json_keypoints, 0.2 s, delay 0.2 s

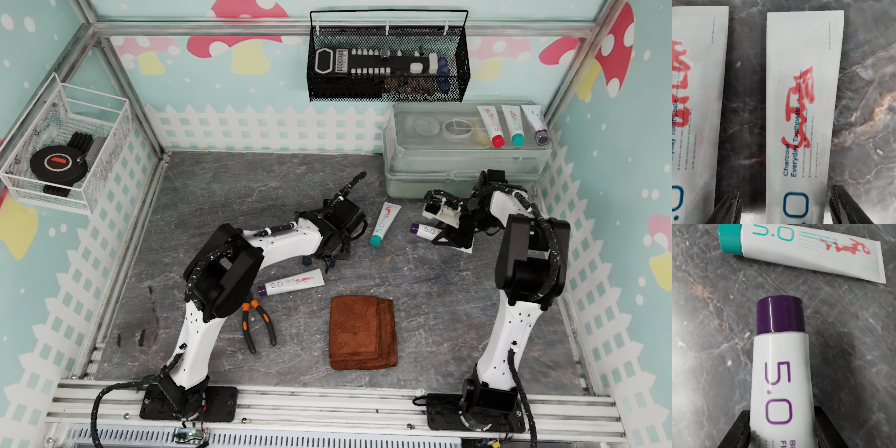R 423 -264 53, 16 57 -80, 96 -27 -1, 35. L 391 19 26, 44 2 -90, 1 -100 -2, 48. Camera -167 -17 970, 56 2 -83, 3 -100 0
{"right": {"points": [403.9, -332.7, 150.0, 396.0, -256.4, 53.7, 449.1, -271.4, 53.3]}, "left": {"points": [338.1, 16.1, 133.6, 391.7, -15.3, 25.4, 390.9, 52.7, 26.7]}}

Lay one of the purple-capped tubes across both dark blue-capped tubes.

{"right": {"points": [403.8, -332.9, 149.8, 403.2, -258.6, 53.5, 441.9, -269.5, 53.2]}, "left": {"points": [338.1, 15.5, 174.3, 398.0, -21.8, 71.4, 397.2, 46.5, 68.9]}}
